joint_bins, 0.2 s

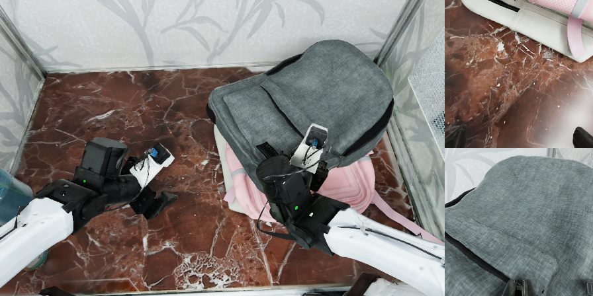R joints 43 74 34 9 65 32, 320 -218 194, 87 -43 -24, -46 -89 -4, 8. L joints -23 75 42 -20 20 21, 274 120 114, 37 -54 -76, -80 -60 4, 88. Camera -7 -26 789, 48 0 -87, -4 -100 -2

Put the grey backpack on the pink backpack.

128 134 120 142 128 129 0 134 100 113 124 115 110 255
